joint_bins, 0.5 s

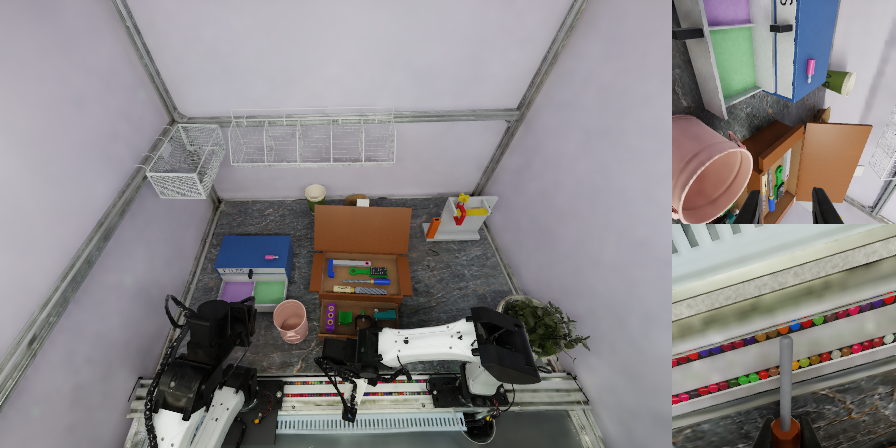R joints 82 98 62 -48 0 -83, 42 7 42, 0 10 -100, 27 96 10, 15. L joints -11 19 42 -59 -2 -98, 167 271 215, 79 -14 -60, 60 1 80, 30. Camera -115 52 888, 63 0 -77, -1 -100 -1

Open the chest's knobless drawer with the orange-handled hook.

136 76 52 224 142 131 0 128 128 128 128 128 128 80
